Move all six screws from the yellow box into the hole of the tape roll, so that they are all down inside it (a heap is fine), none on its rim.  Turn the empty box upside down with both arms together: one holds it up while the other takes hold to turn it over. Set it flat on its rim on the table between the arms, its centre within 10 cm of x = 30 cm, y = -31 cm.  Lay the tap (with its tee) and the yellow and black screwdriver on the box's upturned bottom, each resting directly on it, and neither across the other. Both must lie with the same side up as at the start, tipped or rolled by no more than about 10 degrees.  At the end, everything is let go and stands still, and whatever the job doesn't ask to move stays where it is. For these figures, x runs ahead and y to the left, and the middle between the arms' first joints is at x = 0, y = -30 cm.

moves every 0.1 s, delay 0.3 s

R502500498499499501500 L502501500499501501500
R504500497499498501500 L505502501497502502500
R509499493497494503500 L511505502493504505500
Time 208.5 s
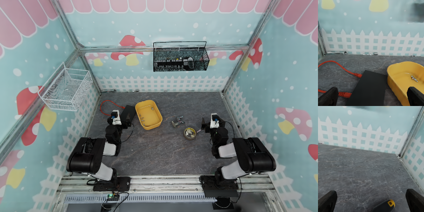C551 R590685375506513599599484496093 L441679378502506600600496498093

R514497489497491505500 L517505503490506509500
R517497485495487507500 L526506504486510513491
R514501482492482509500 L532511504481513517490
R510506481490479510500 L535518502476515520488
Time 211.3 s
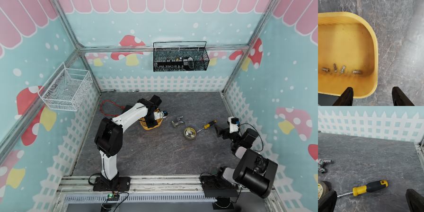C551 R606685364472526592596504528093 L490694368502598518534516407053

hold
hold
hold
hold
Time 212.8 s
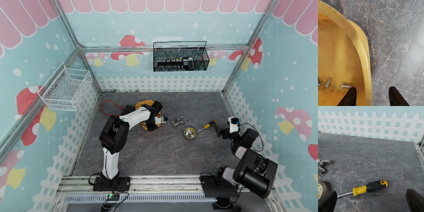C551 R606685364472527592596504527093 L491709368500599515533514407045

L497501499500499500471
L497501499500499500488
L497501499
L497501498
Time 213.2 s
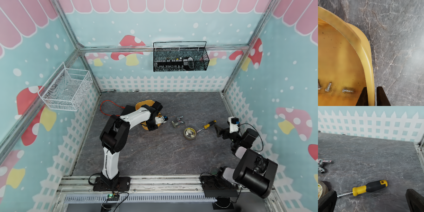C551 R606685364473527592596504527093 L491709369500599517533516407005

L497501498
L498502498
L498501498
L498501498
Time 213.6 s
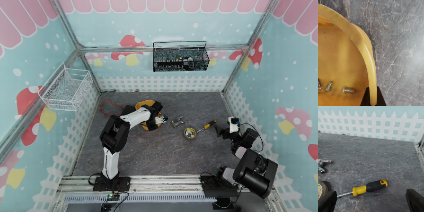C551 R606685364473527592596504527093 L491709369501599517533516407005

L498501498
L498501498
L499501498
L499501498
L499501498
hold
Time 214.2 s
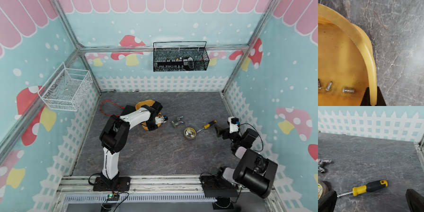C551 R606686364473527592596504527093 L491709369501598518533516407005

L499495499
L499490500
L500474500500499500496
L501459500500499499496
L507447500499495495496
L514439502501491491496
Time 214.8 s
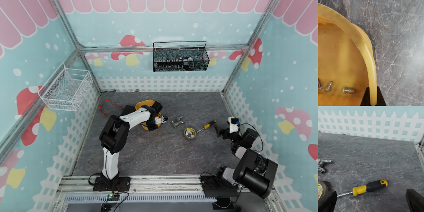C551 R606686364473527592596504527093 L491709368500599517533516407005

L523437500500485485496
L527438495499480481496
L534438490497476476496
L540436487495474473496
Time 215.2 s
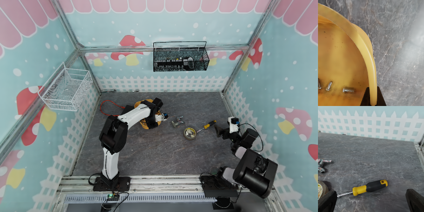C551 R606686364473527592596504527093 L492697368502599512539510408005

L549431484496474470496
L555427484497474467496
L561425480499476465496
L566422480500478462496
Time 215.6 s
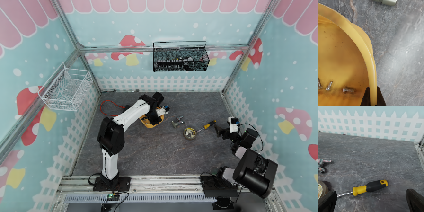C551 R606686364473527592596504527093 L501684364518598508560495420005

L572422482502480460496
L576422484504482459496
L575429485505486460496
L574435485505489461496
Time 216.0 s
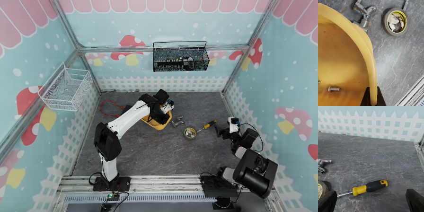C551 R606686364473527592596504527093 L517668356542590511572474435005

L571439488506491462496
L569439490507492462496
L567437491508494462496
L565434491509494462496
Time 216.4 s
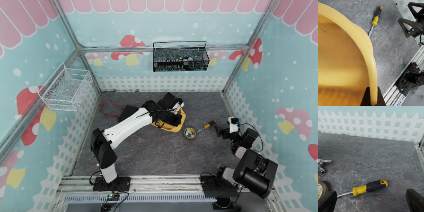C551 R606685364473527592596504527093 L537658347564575517569454444005

L561433493510495463496
L557437494511495465496
L550445498510495468496
L544453500508495472496
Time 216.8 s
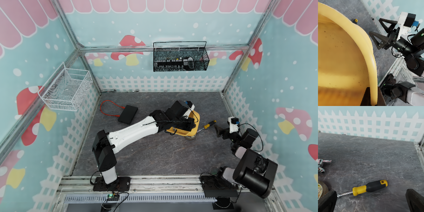C551 R606685364473527592596504527093 L554651340580557519557439445005

L534460504507496477496
L526462505507497481496
L517462506507497484496
L512464505507498486496
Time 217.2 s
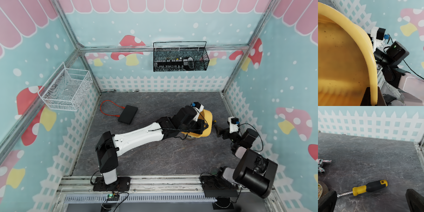C551 R606685364473527592596504527093 L566646337588542523547431445005

L510465504507499487496
L510467504506499488496
L509468503506499488496
L509469503506499489496
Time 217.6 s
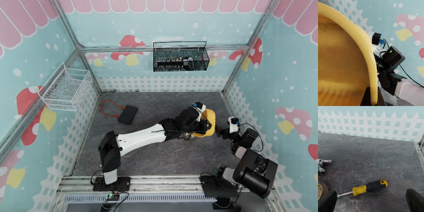C551 R606685364473527592596504527093 L568645337589538525545430445005

L508470503506500489496
L507474503505500491496
L505478502504500493496
L504483502503500495496
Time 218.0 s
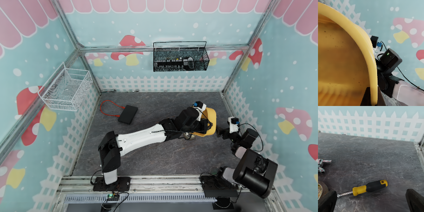C551 R606685364473527592596504527093 L569642338590534526543429444005

L502489501502500497496
L501496500
hold
L500503499
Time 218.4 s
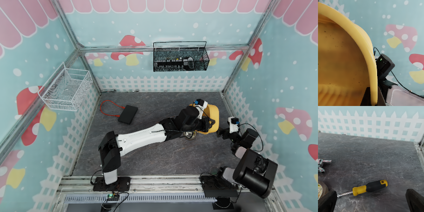C551 R606685364473527592596504527093 L570637338592528527539429442005

L500503499
L500503499
L499503500
L499502500
L499502500
L499502500
L499502500
L499502500
L499502500
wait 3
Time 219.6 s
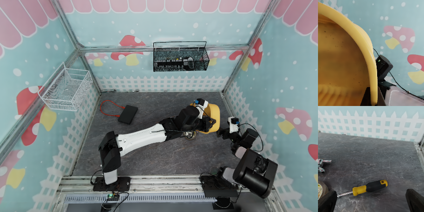C551 R606685364473527592596504527093 L570637338592527527538429441005

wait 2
L501503501
L503506501
L506513502500500499496
L508521502500500498496
L510529503500500496496
L511534503500500494496
L510532503501500491496
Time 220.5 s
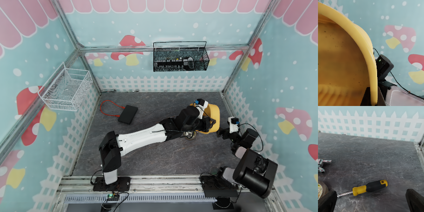C551 R606685364473527592596504527093 L571638338592527527538429441005

L508526502501500488496
L505516501501500485497
L502509501502501483496
L498503500502501482496
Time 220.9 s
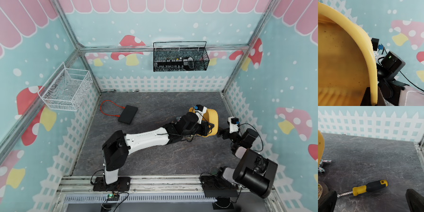C551 R606685364473527592596504527093 L573652339593526528538428441005

L494500500502501483496
L489496499501501483496
L486493497501501483496
L484491498501501484496
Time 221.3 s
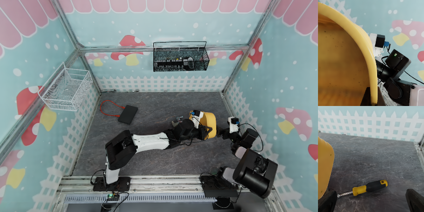C551 R606685364473527592596504527093 L572659339595516529530426440005

L483489499501501484496
L483485499502502484496
L482484498502502484496
L482485497502502485497
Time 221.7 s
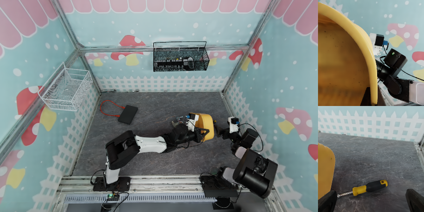C551 R606685364473527592596504527093 L568661338595506529523424439005

L482486497501502485496
L481487496501502485496
L481489496501502485496
L481491496501502486496
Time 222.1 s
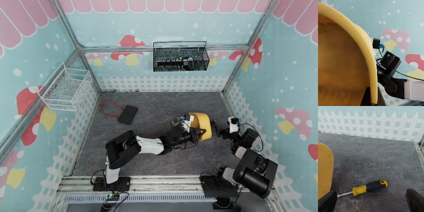C551 R606685364473527592596504527093 L564660338595496529516423438005

L482494497501502487496
L483496497501503488496
L484499497501503489496
L486500497500503491497
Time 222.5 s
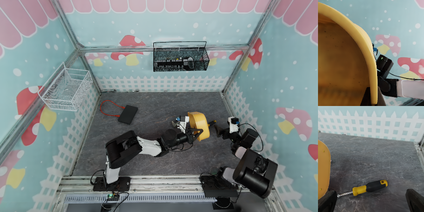C551 R606685364473527592596504527093 L559659337594484530507423437005

L488500496500503493496
L491499496499503495496
L493500497499503496496
L495502498499502498497
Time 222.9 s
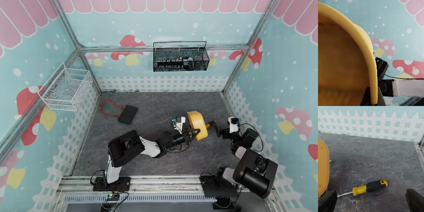C551 R606685364473527592596504527093 L556659337593477529502423436005

L495505498498502499496
L496506498498502500496
L496507498498502500496
L497506499
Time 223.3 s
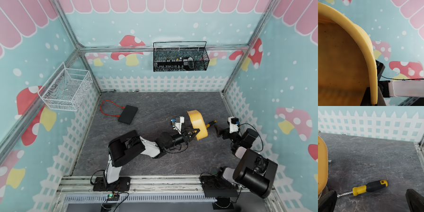C551 R606685364473527592596504527093 L555657337592473529498424435005

L498503500
hold
hold
hold
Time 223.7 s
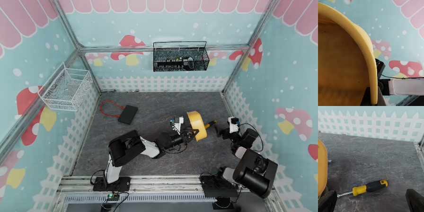C551 R606685364473527592596504527093 L554658337592474528498423436005

hold
hold
hold
L503499500500500501497
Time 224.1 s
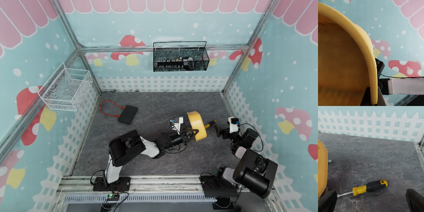C551 R606685364473527592596504527093 L554658337593474528497423436005

L504497500500500502496
L510492501499500505496
L516487502499500508496
L523476503499500512497
L525463504500500513497
L523459508498499514496
L521464511495498517496
R495498500499499501500 L511478521488495518497
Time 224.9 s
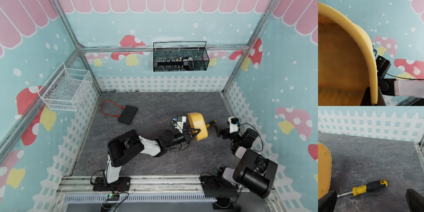C551 R606685364473527592596504527093 L559657340595485529505421439005

R490497499499498502500 L501487530483493519496
R475493496498496505500 L489491541477490517496
R463491493496495508500 L479489553473487516496
R445489489494493513500 L469486556469484514496
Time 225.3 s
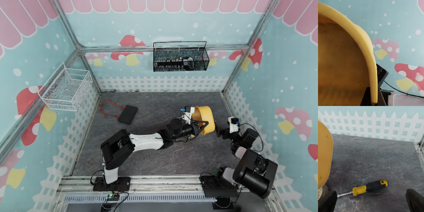C551 R605685364472526592596504528093 L566647344596498529515418445005

R436488487491492516500 L464488552467483512496
R433491486488493519500 L458497544464483512496
R437494487486494519500 L454508538463482512496
R443497489484496519500 L450517534461481512496
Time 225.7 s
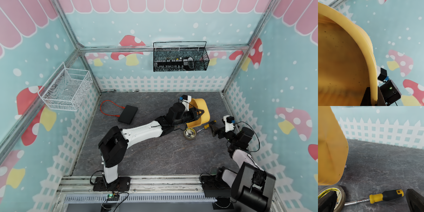C551 R592678362462522590593506537093 L561643361590516540530411467005

R447497491484498518500 L449524531461481512496
R449493493485499517500 L451528525462482511496
R450485495488499517500 L453528519464483510496
R454479498491500516500 L459525510469486509496
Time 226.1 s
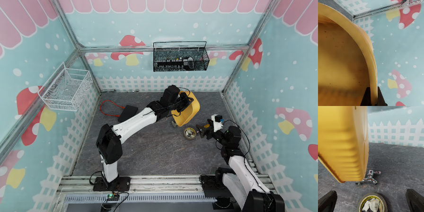C551 R565673356443522579582526551093 L545639379579538549540408507005

R457476501493500515500 L465520505474488507496
R463475504495501514500 L475516499480492506496
R468474505497502513500 L482513496484494505496
R478475507499503511500 L489509493489497504496
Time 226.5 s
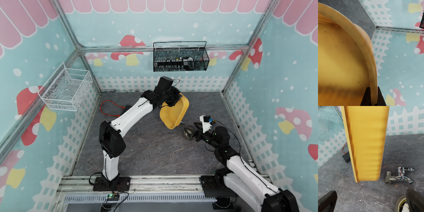C551 R546672351433523570572543555093 L532644388568556548541417537005

R485474507502503510500 L493506492492498503496
R493477509503504507500 L494503493494499502496
R497481508503503505500 L495501494495499502496
R498482507503503504500 L496500495496499501496
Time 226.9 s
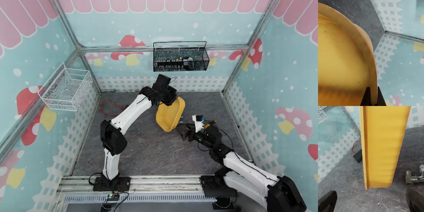C551 R537670350430522567567552553093 L529647388564562545542422547005

R498483506503502503500 L496500496497499501496
R498484506504502503500 L497501497497499501496
R498484506504502503500 L497501497
R498487505503501502500 L498499498
